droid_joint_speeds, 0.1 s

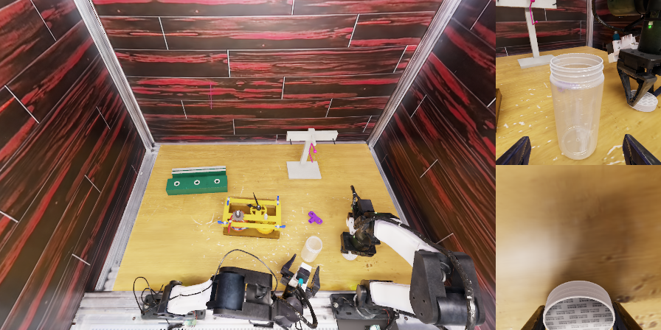R joints -1 75 32 -48 0 6, 171 -308 21, 0 0 -100, -13 -99 0, 55. L joints -95 133 46 81 -65 -5, 114 -126 64, 86 -50 -4, -50 -86 0, 75. Camera -124 62 885, 63 0 -77, 0 -100 -1

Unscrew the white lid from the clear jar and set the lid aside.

[0.02, -0.01, -0.01, 0.01, 0.00, 0.02, 0.85, 0.00, 0.00, 0.00, 0.00, 0.00, 0.00, 0.20]
